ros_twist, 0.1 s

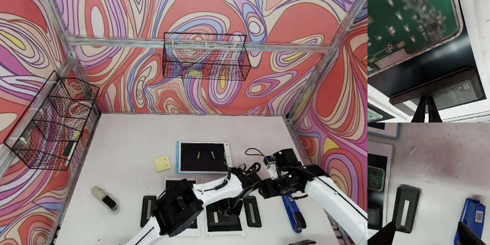R 238 -265 116, 23 4 -97, 17 -99 0, 80. L 183 -82 33, -9 7 -99, -49 -87 -2, 2. Camera -87 114 894, 66 -4 -75, -3 -100 3

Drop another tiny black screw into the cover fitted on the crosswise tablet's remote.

right_twist: {linear: {x: 0.000, y: 0.000, z: 0.000}, angular: {x: 0.00, y: 0.00, z: 0.00}}
right_gripper: {position: 0.080}
left_twist: {linear: {x: -0.001, y: 0.002, z: 0.004}, angular: {x: 0.08, y: -0.03, z: 0.54}}
left_gripper: {position: 0.000}
